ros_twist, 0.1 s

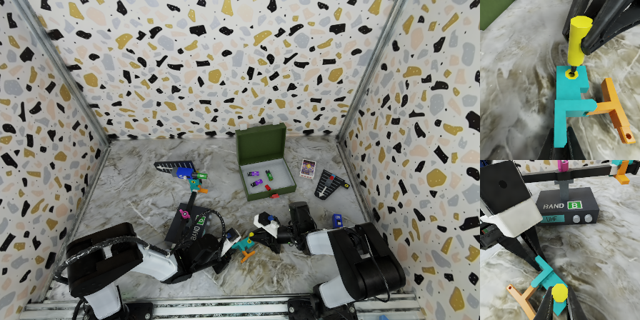R 219 -111 68, 16 90 -40, 97 -21 -9, 13. L 192 -33 19, 43 -64 -63, -83 -55 0, 9. Camera -119 -55 884, 64 -2 -77, -3 -100 0

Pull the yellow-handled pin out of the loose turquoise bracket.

right_twist: {linear: {x: 0.000, y: 0.000, z: 0.000}, angular: {x: 0.00, y: 0.00, z: 0.00}}
right_gripper: {position: 0.000}
left_twist: {linear: {x: 0.006, y: 0.006, z: 0.002}, angular: {x: 0.03, y: -0.01, z: 0.03}}
left_gripper: {position: 0.000}
